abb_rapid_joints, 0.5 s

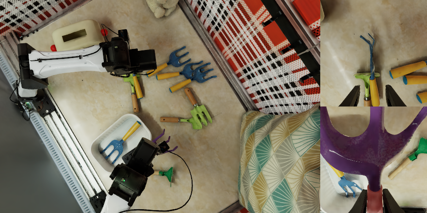R joints 29 93 80 -73 1 26, 267 -160 135, 5 0 -100, 5 -100 0, 21. L joints -24 127 120 -82 -14 -90, 417 170 119, 12 22 -97, 92 -40 2, 35. Camera 401 -72 892, 3 5 -100, 85 -52 0
T_ROB_R: MoveAbsJ [29.3,93.4,79.5,-73.2,1.4,25.8], vmax, fine, tool0;
T_ROB_R: g_MoveTo 20.8;
T_ROB_L: MoveAbsJ [-23.6,127.3,120.3,-81.9,-14.4,-89.7], vmax, fine, tool0;
T_ROB_L: g_MoveTo 35.3;

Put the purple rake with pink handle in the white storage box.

T_ROB_R: MoveAbsJ [44.0,84.3,67.1,-63.7,5.7,34.0], vmax, fine, tool0;
T_ROB_R: g_MoveTo 0.0;
T_ROB_L: MoveAbsJ [-23.8,128.3,121.3,-82.8,-14.5,-89.8], vmax, fine, tool0;
T_ROB_L: g_MoveTo 36.5;
